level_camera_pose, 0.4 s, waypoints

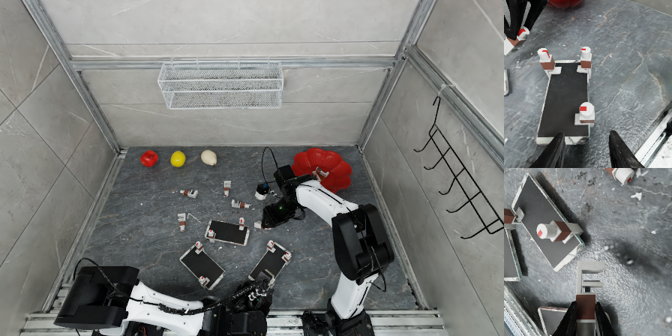R 48 799 420, -48 88 -5, 73 43 54, 17. L 34 805 212, 53 53 66, 78 0 -62, 39. Camera 879, 0 76 65, 100 0 0
R512700355452588495573543554017 L509701303553553566578500438039

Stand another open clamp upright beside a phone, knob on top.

R498696338459586468591533474000 L509701303553553566578501438040
